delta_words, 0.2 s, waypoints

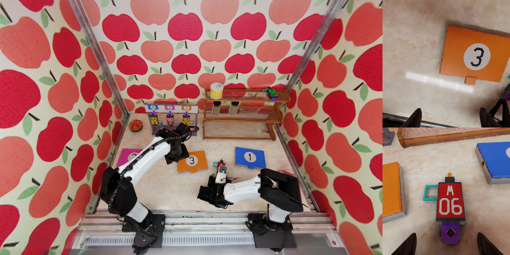R 157 847 348, 18 52 84, 98 2 -22, 70. L -70 720 394, 4 98 19, 94 -10 32, 65. Camera 889, 0 77 64, 100 0 0

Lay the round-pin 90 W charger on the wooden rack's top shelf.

R right 3 up 1 tipaway 1 tipright 1 open 1 L left 36 up 18 near 6 ccw 5 tipright 2 open 1
